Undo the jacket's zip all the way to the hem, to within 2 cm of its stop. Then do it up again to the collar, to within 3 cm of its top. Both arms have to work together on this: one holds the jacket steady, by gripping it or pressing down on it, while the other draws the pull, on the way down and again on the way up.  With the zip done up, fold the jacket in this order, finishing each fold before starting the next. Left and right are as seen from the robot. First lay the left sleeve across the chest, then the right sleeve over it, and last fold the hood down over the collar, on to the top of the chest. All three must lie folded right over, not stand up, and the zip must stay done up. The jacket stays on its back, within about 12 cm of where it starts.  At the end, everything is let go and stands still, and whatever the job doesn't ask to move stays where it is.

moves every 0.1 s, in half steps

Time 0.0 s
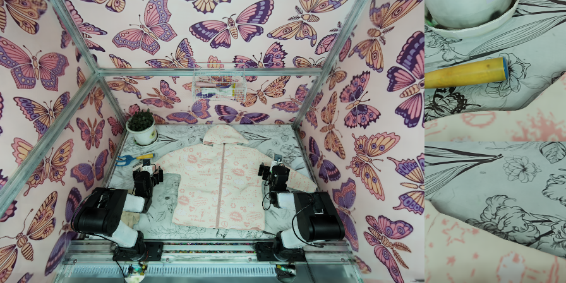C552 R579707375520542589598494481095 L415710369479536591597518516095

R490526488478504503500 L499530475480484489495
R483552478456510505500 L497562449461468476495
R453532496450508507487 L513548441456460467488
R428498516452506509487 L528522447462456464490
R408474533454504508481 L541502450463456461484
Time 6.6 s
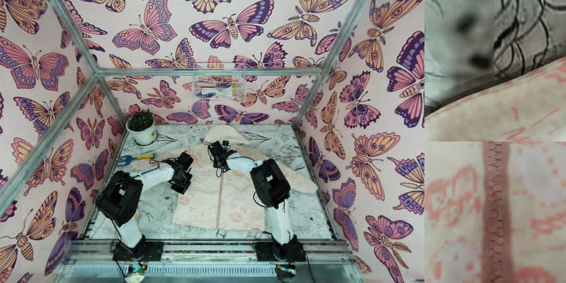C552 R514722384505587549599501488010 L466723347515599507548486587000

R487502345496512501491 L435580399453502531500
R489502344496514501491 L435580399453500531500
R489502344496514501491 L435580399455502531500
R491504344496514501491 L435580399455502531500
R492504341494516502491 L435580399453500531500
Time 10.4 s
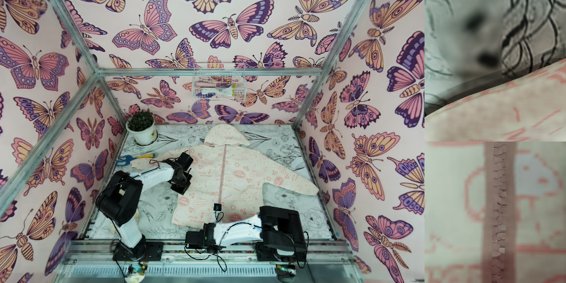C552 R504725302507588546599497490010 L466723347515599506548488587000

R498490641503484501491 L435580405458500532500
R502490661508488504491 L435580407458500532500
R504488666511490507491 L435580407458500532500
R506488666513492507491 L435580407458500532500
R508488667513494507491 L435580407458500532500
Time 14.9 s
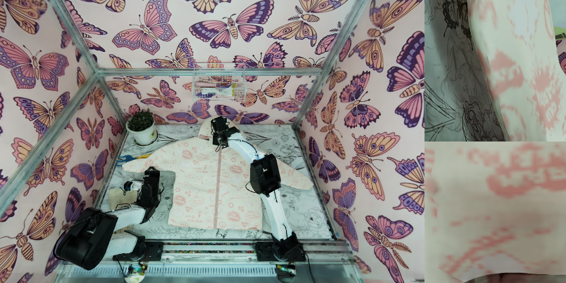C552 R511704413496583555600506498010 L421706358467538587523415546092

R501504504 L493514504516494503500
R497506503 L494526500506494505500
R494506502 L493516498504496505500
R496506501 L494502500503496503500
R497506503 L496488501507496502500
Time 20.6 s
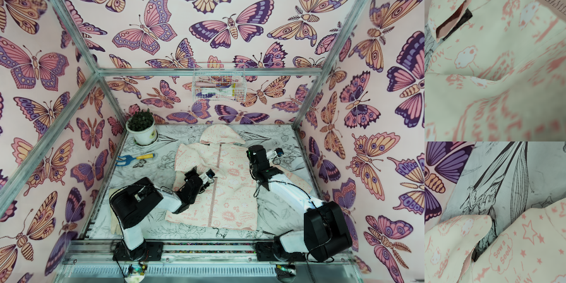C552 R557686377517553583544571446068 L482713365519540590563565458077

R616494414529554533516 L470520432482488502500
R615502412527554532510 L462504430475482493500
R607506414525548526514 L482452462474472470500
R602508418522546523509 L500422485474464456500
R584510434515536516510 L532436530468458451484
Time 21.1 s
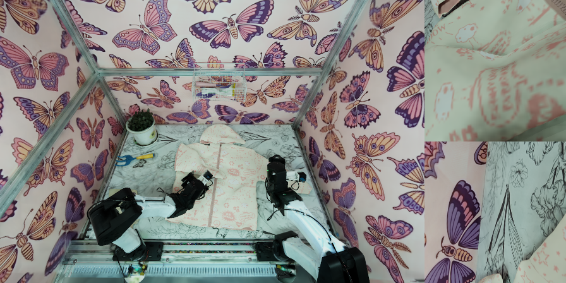C552 R577682361534540585509589455090 L482704357516546587574553458074

R567510448509528510505 L556462564463454449484
R540516469501516502500 L567508594459454454474
R524522482493508498500 L572544610454456460483
R512526490488504495500 L565564620456460466483
R510526493487502493500 L561566623460464466491
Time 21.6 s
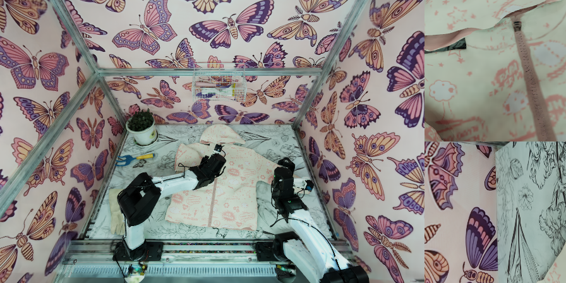C552 R583681357539535585500592462094 L501699380509557582594523474040

R510526493487502492500 L549570623468470470491
R510526493487500492500 L541576624471472473500
R510524491487500492500 L528570602479478479500
R506518494489500493500 L519558582484484482500
R501512496492498494500 L506544540486490490500
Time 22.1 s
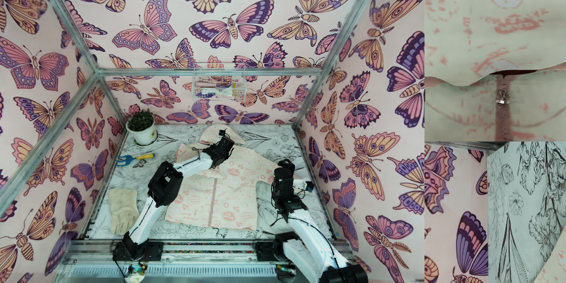C552 R584683356541538583501591458094 L510706402506563578599507487034

R501506497494498495500 L502532518489494493500
L497526505490496495500
L495528504492498496500
L495526506492498496500
L495524506494498495500
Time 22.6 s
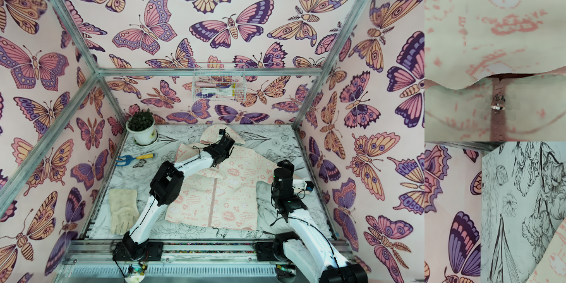C552 R584684355541539582504590456094 L510707403506564576599506487034

L495524506495498497500
L495518506
L499510503
hold
L503494501
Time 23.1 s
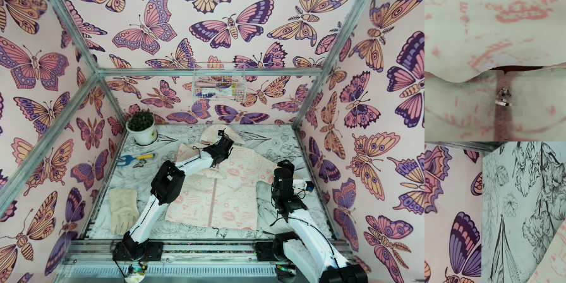C552 R584684355541539582503590456094 L509711404506566575599504488034

L503492501
L500494500
hold
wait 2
L506512519498506501500
L512526540499512503500
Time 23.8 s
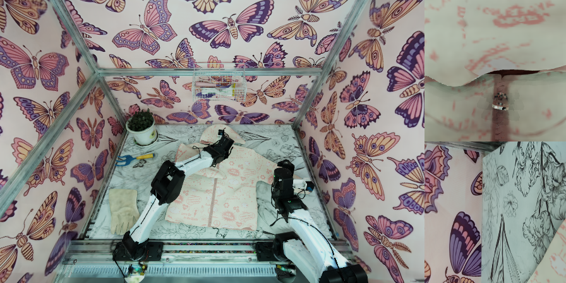C552 R584684355541539582503590456094 L510710405508566575599503487034

L512536553499510503500
L506548553497508505500
L502548541497506505500
L507540536
L505526524499504503492
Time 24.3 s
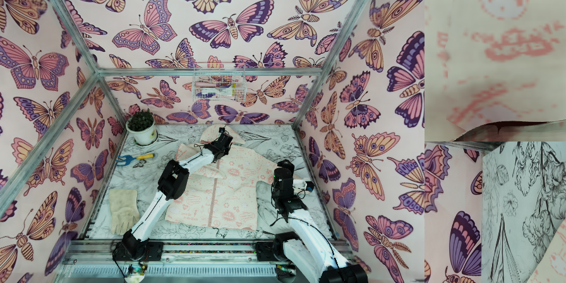C552 R584684355541539582503590456094 L512717415509566575599503485032

L504514513499504503492
L499510504499502503487
L501508502499502503491
L501508502499502503494
L501508502
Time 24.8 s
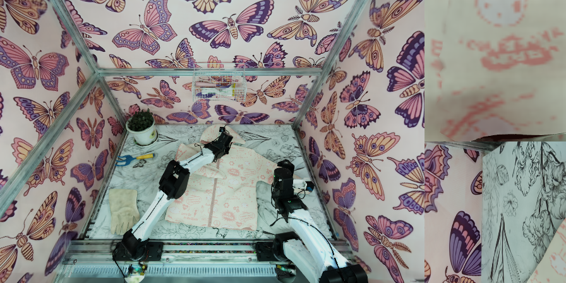C552 R584684355541539582503590456094 L512718416510566575599502485018

L498510501
L498510501
L498508501499502503483
L498506501499502503483
L500502500500500500490
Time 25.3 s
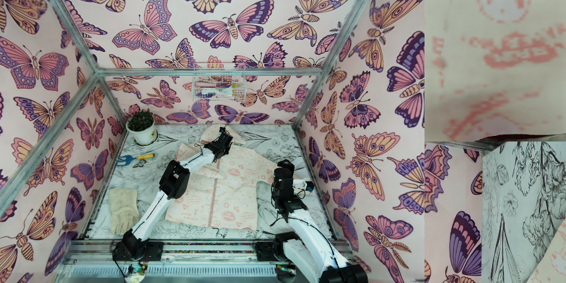C552 R584684355541539582503590456094 L512718416510566574599503484010

L500502500501500502490
L500502500501500502490
L499496504504500499490
L501490510508498498490
L491474505510494499490
L483458499514492498490
L467452496516486497490
L451446490514480498490
L438442490512476498490
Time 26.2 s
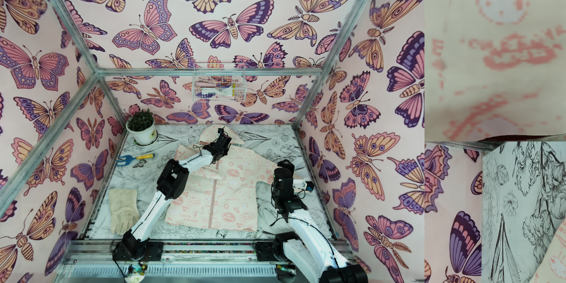C552 R584684355541539582503590456094 L509718414508564576599503487010

L430438490512472498490
L424434492515472500490
L420430493515470500490
L427428493515474500490
L431428492515476500490
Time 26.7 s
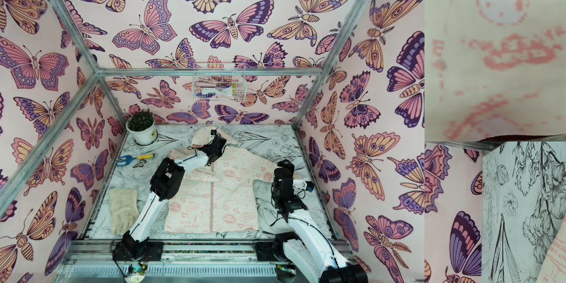C552 R584684355541539582503590456094 L499718411499565576600505497010

L451430496515482500490
L467432502514486498490
L481434506516488497490
L485436505514490498490
L485436505514490498490
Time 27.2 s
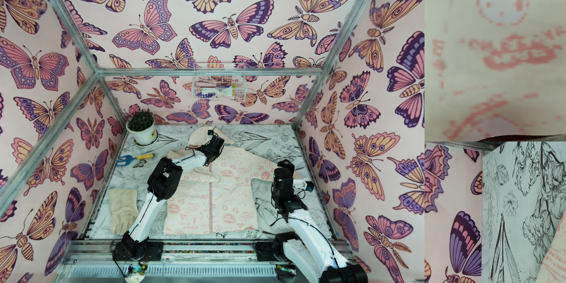C552 R584684355541539582503590456094 L495717410496564577600506501010

L485436505514490498490
L489440504513492496490
L492452502511494495490
L499470503507498496490
L507488502503500495490
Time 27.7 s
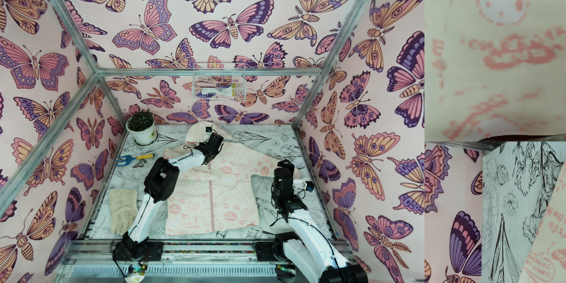C552 R584684355541539582503590456094 L492709411492559580600507506010

L509502501
L509504501
L508504500
L508504500
L508504500
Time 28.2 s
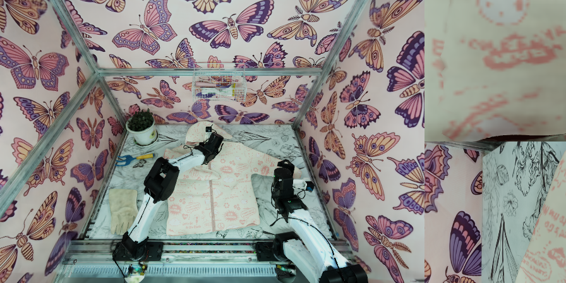C552 R584684355541539582503590456094 L492709411492559580600506506010

L508504500
L506504500
L504502501
L504502501
hold
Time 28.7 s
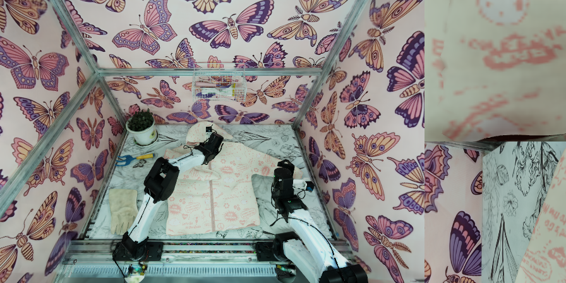C552 R584684355541539582503590456094 L493709411493560580600505505010

hold
hold
hold
hold
L500504500
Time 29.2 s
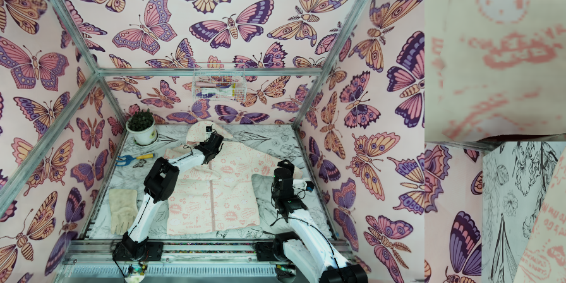C552 R584684355541539582503590456094 L493708411494559580600504505010

L500506500
L500506500
R496504508511502503500 L501504483502500499490
R493506513521502506500 L504502465501500497490
R491536511518502505500 L500496454502500493490
R492558509514502504500 L500476448504502492490
R493576504509500501500 L499442463509504489490
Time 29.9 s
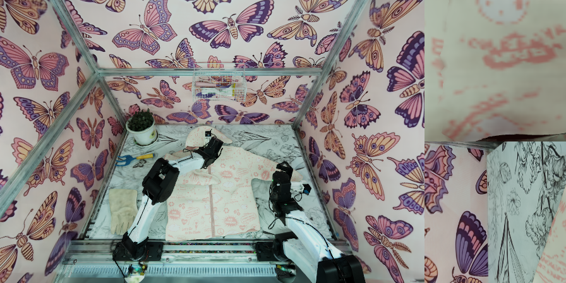C552 R584691356541535584501592462094 L493712405494562578600504505010

R494582500504500501500 L495420478512502486490
R496566499 L493428492512500486490
R494546502506500500500 L496450495510500491490
R496536501504500499500 L496474495505500494490
R498546494497500497500 L495490491
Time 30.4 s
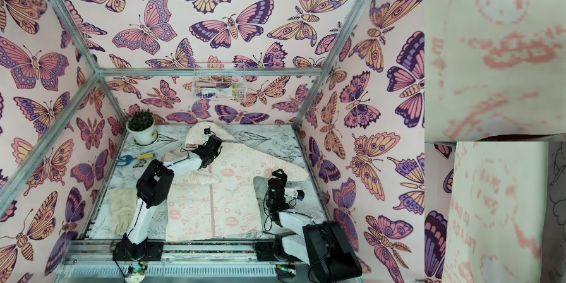C552 R584706356541538583501591458094 L493704404498558582600498504010

R500534492 L495492491
R500518492 L495492491
L496490493
L499484496
R498504494 L500484500
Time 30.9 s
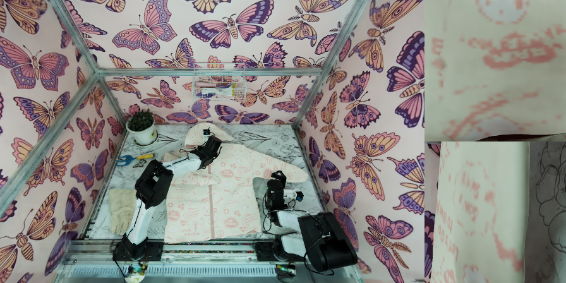C552 R584709355541538583501590457094 L493703403498558581600498504010

R498506494 L500490500
R500508494
R500508494 L500506500
R501506496 L500506500
R499504498
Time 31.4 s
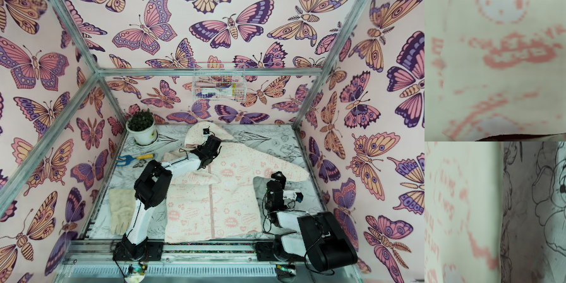C552 R584710355541538583502590457094 L493702403498557582600497504010

hold
hold
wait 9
R504496520500498500500
R509492541500494500500
R515488556500494500500
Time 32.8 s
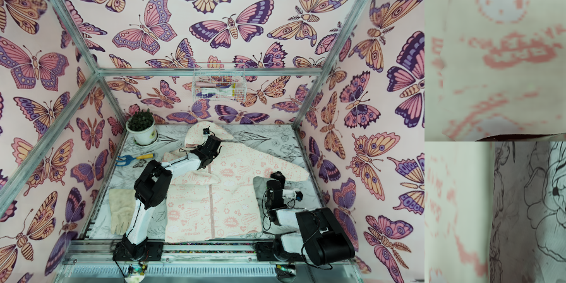C552 R585712356542541581504588453094 L493702403499557582600497504010

R521478567504494499500
R518472559503490495500
R517470547501488491500
R509460529501480483491 L500504500
R500456515499474477491 L500506500
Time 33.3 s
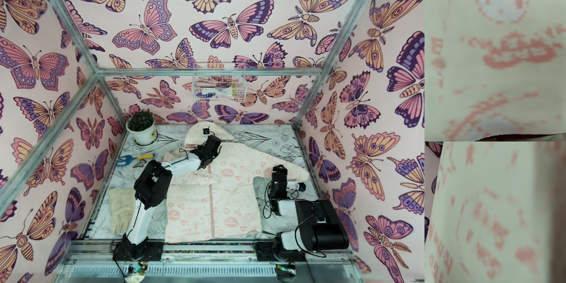C552 R589709364540540582511587452088 L493702403499557582600497504010

R494440502500468466484 L500516500495500504490
R491428492500464458489 L500526500493500504490
R479422488501462449483 L501546504490500507490
R469418487502460445489 L502564506487500510490
R451426490501458441490 L503574510485500511490
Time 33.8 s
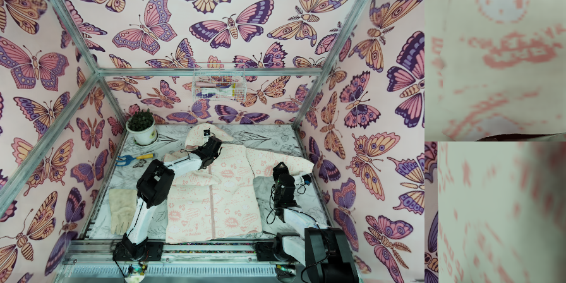C552 R587694363533528590538583460065 L493706403498559581600498504010

R439434492499458437500 L501572510485500511490
R417448495497456436500 L501558510486500509490
R406454494494456435500 L499546511490500507490
R398452494498460434500 L497530509493500504514
R396444495504464434500 L498520507495500504500
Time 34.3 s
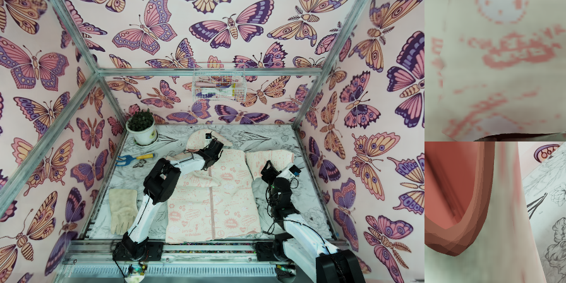C552 R568683361513518598579558479061 L493717404495565576600503504017

R390446497506466433500 L496518499492500507518
R390446497511468434500 L487526492488500510507
R388464497511470434504 L509500482484510501500
R391480498511472436500 L532468475482522489500
R398494500511474436500 L519436486478528469506
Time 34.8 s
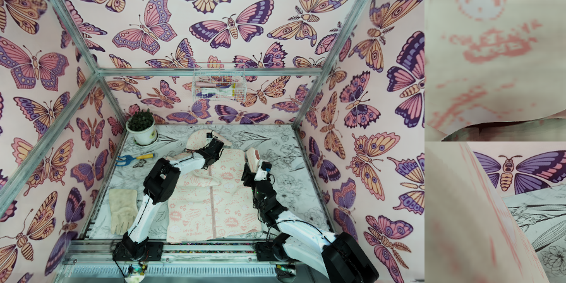C552 R543683359493517598598518504064 L496716403501569573600499499030

R404500501514476437500 L499406496477532453506
R415502503517478440500 L468382512477532440510
R422508505520480442500 L450380522478532436507
R432524511518482442508 L450398520475534434510
R439536513516482443508 L462412514473538435507
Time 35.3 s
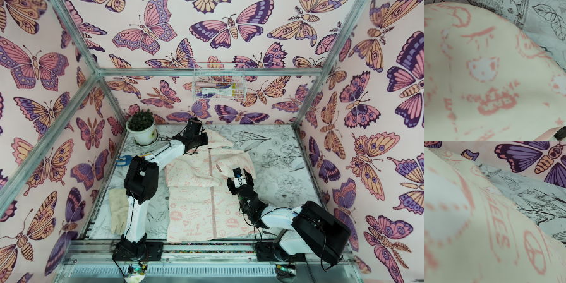C552 R527696357485524596593472522069 L486695411537568564592461489045

R455538516514486450508 L475418508473542433510
R470538518512490457500 L476418505476542430507
R489528504509496470500 L470434511476542430516
R501524489507502477500 L462460518474542431513
R510522459500500485500 L453496525473540433520
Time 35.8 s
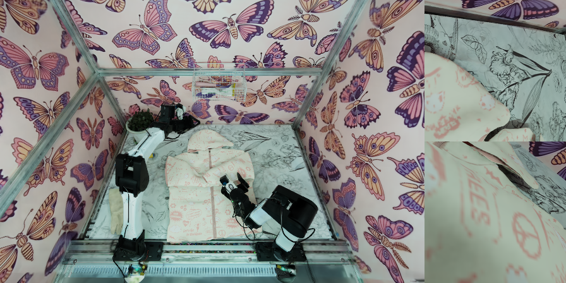C552 R523709357487530595579445528075 L476677419569549552567429478065

R522534435489500485500 L449518524471538434514
R523512438484504495500 L454536521473534439519
R517482455485510507500 L459538523481532445512
R515456474483518520500 L469540520489526457509
R513456481476520522500 L473540521496522466500
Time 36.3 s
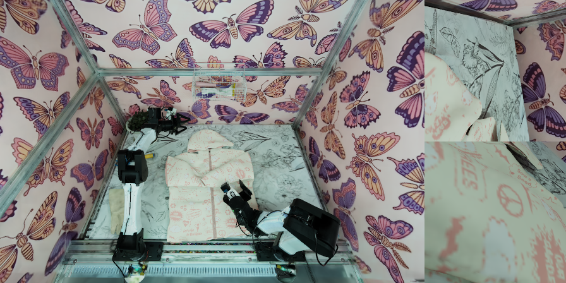C552 R525707346488536592578446532075 L463686428590526536534407483091

R494450495469522528500 L483556507495516476500
R478450505463524535500 L491574499490514482500
R449470537452528536484 L498560492490510488500
R426490565444532534484 L499548490491508492500
R407504598444532536475 L497536490492506496500
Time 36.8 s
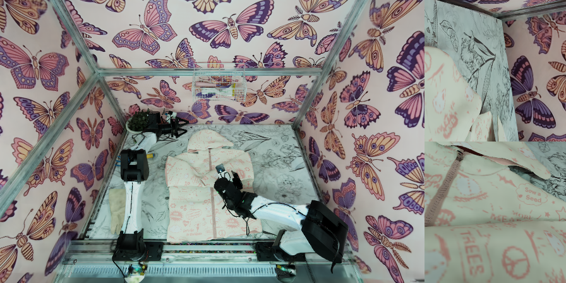C552 R515694353491549587590467528060 L462693429593519531525405484092

R403508614447534538483 L496526493495504497500
R415528619455530537485 L496526493493504498500
R423542622460526533494 L496528493493504498500
R450570616465524528493 L496528495493504498500
R464582614467522523500 L496526495493502498500
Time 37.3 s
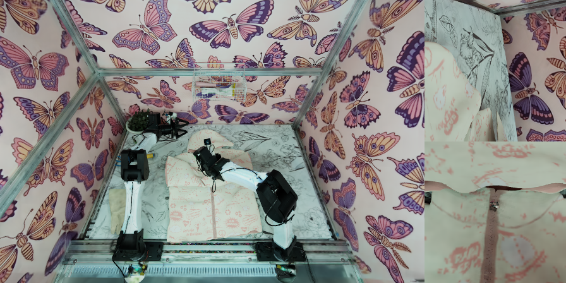C552 R496698380496568574598489516037 L462694429594518530524404484092

R477568593477518520500 L497516497
R481548579484514517500 L499504498
R489522545492510513500
R493504523495506512500
R499498509497504509500
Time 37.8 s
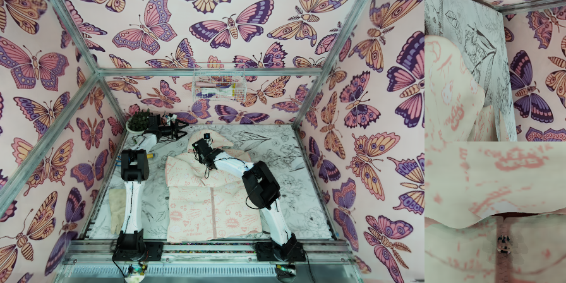C552 R493709394498574567599495509034 L462697428594519529523404486092

R500498506497504509500
R500496506497504509500
R500496506499504509500
R500496506498504507500
R500496506
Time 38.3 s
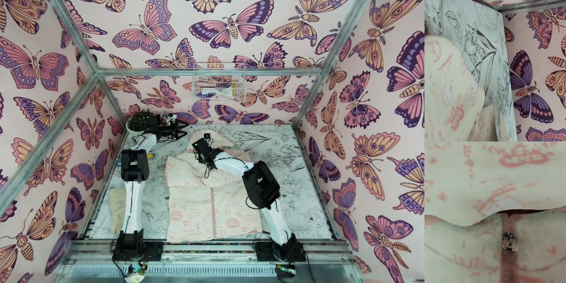C552 R493709394496575566600498508034 L462697428594519529523404486092

R502496506
R503502503
R502508499
R502508499
R502506499
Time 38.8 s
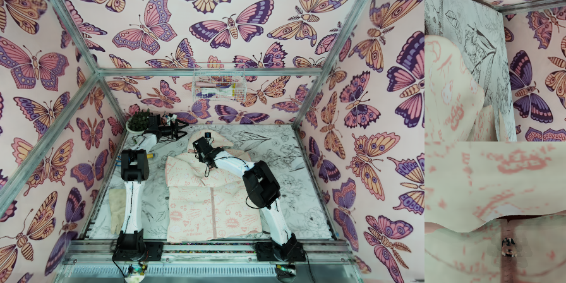C552 R493708395496575566600500507034 L462697428594519529523404486092

hold
hold
hold
R502518520502498499500
R506536540503496501500
R508548552
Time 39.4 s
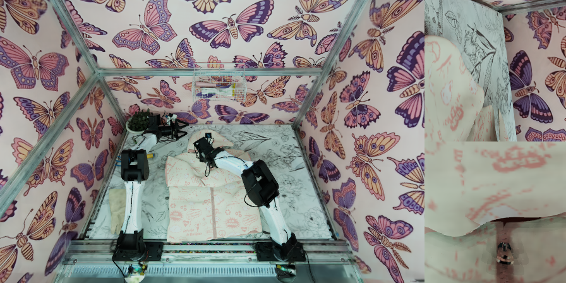C552 R494713397496576565600499506034 L462696428594518529523404486092

R507548555503496501500
R496532549
R484518543507496502500
R482504531507496502492
R486498521507496502492
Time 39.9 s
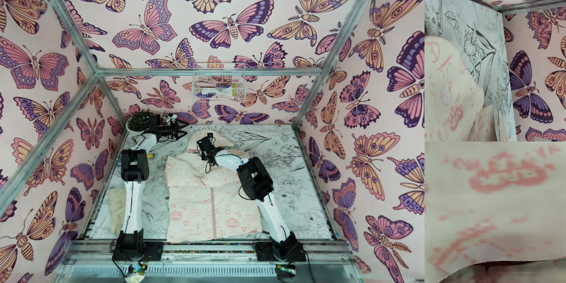C552 R496721405497576565600499506029 L462696428594518529523404486092

R490496509504496501487
R492494507504496501491
R494496506503498501495
R494496506
R494496506
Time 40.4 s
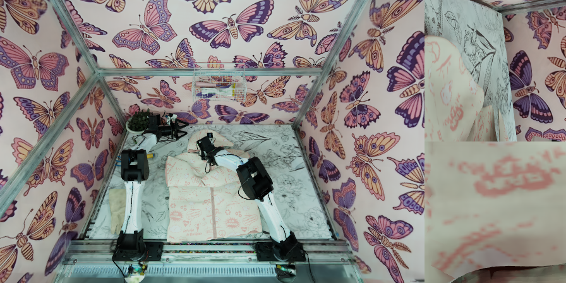C552 R495721405496576565600499506019 L462696428594518529523404486092

R495496506
R497496503502498499482 L500498500503500501500
R497496503502498499482 L500496500504502501500
R499494504504500499491 L502506499506502500500
R500490508506500498491 L504516499506504500500
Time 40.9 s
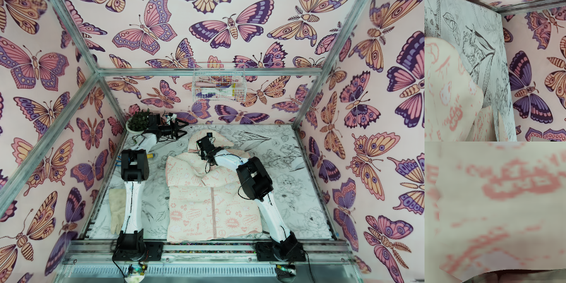C552 R495721406496575566600499507010 L462696429594518529523404485092

R500470506512500498491 L506530498506504498500
R501448502516500499491 L506542498504506499500
R501430497521500500491 L507550496501506497500
R507410496525502501491 L506554494497506499500
R504396492525502501491 L505538494
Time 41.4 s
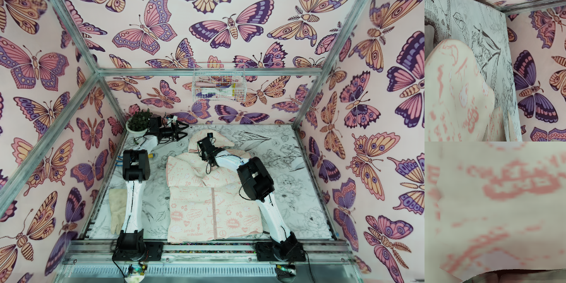C552 R496720405496574568600499507010 L462701429594518529523404484092

R499384490528500502491 L505524494
R495398491523500501491 L505514494
R498420492519500500491 L503510495
R499440496513502502491 L505510494
R501452496511502501491 L505510494
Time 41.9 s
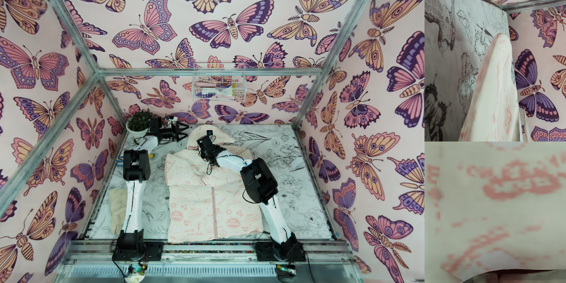C552 R495712405495569572600499508010 L462702429594518528523404485092

R503452495511502501491 L503510495
R503452495511502501491 L503510495
R501454496511502501491 L501508497
R497462499509502501491 L501504497
R496478499 L501504497
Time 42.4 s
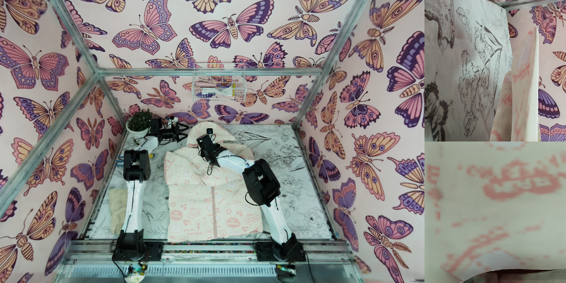C552 R495706404496565576600498507010 L462703429595517527522404482092

R500498500
R502506499
R502508499
R502508499
R502508499
R502506499
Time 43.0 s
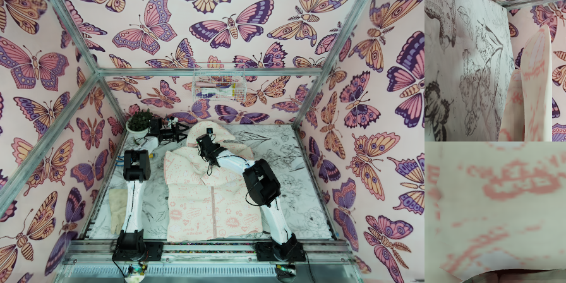C552 R495705404496565576600499507010 L462704428595517527522404483092

R500506500
R500506500
R500506500
R500506500
R500504500
R500504500
R500504500
R500504500
R500504500
R500504500
R500504500 L518498509498498501500
R500504500 L534498517496496499500
R500504500 L551498522498498501500
R500504500 L559500528503498501500
R499506498 L554502527514502506500
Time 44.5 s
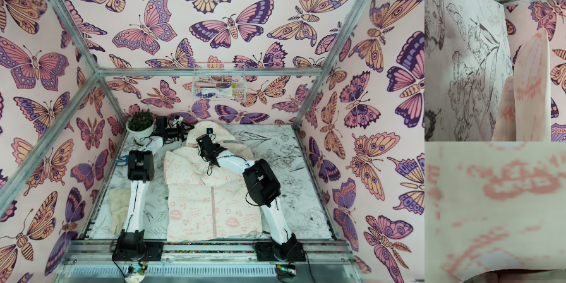C552 R495705404496565576600499507010 L469703429595517525521404483092

R499508496496500501491 L547504523526502509500
R497522497492500500491 L527504521542504512491
R497534499487498500491 L512508519553506517490
R497556503483498499491 L503520524567508519485
R495574510481498500491 L501532525576508522491
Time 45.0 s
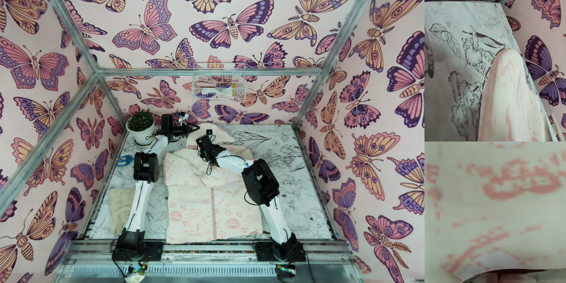C552 R495708403495568573600499507010 L477703432596516523525413458079

R498576515481500500491 L502538518579508524495
R503572516483502499491 L505538509579508526500
R502548512489502497514 L506518498580508528500
R500526508494500500500 L506498492580506529500
R501512504496502499519 L502484480579506532500
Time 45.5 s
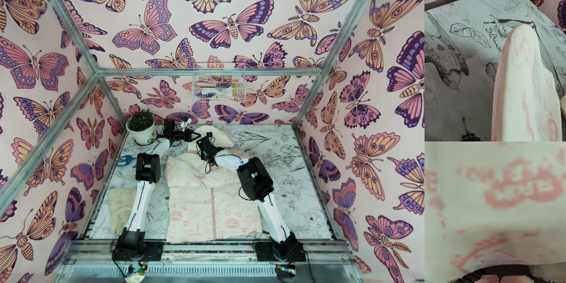C552 R495719405496574567600499507024 L478714431595521523531444423075

R506514500495504497508 L500440481587506531500
R506488477497500497500 L500414479594508532500
R502462453497496499500 L501416475596512533500
R533436431497492497508 L498434467592514534500
R560402423500490500508 L496452461589514537500
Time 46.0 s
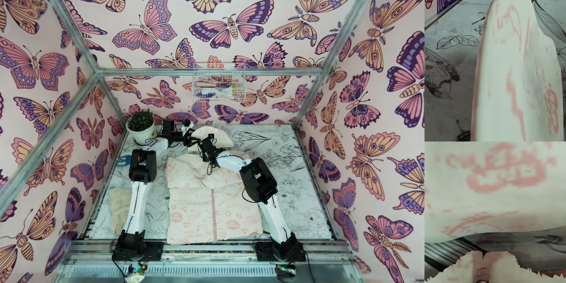C552 R497718401497576565600498507033 L477708425593526526531485406075

R593396427500490500514 L495470456581516540495
R619410440499492498510 L491480452578518541500
R639436448496492495516 L498488454574522542500
R645454448494492494511 L504496453568524544500
R637456443492490494515 L515500453561526540505
